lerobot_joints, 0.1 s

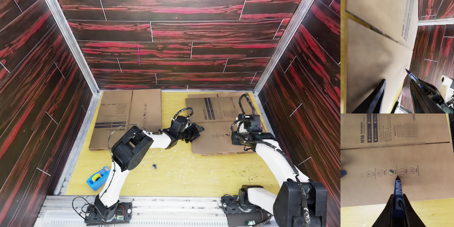R joints -5 66 41 -33 1 0, 286 -329 111, 51 -6 -86, -9 -100 2, 18. L joints -46 128 75 25 22 -79, 358 -157 65, 30 -85 -44, 15 -41 90, 49. Camera -120 35 874, 61 -3 -79, -6 -100 -1
{"right_j1.pos": -5.1, "right_j2.pos": 66.2, "right_j3.pos": 41.4, "right_j4.pos": -33.3, "right_j5.pos": 0.6, "right_j6.pos": -0.3, "right_grip.pos": 19, "left_j1.pos": -46.5, "left_j2.pos": 127.8, "left_j3.pos": 75.3, "left_j4.pos": 25.1, "left_j5.pos": 21.7, "left_j6.pos": -79.1, "left_grip.pos": 53}

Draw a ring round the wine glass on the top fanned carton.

{"right_j1.pos": -5.0, "right_j2.pos": 72.7, "right_j3.pos": 46.5, "right_j4.pos": -34.4, "right_j5.pos": -0.5, "right_j6.pos": -0.7, "right_grip.pos": 0, "left_j1.pos": -46.5, "left_j2.pos": 128.3, "left_j3.pos": 74.8, "left_j4.pos": 23.8, "left_j5.pos": 21.5, "left_j6.pos": -78.9, "left_grip.pos": 54}
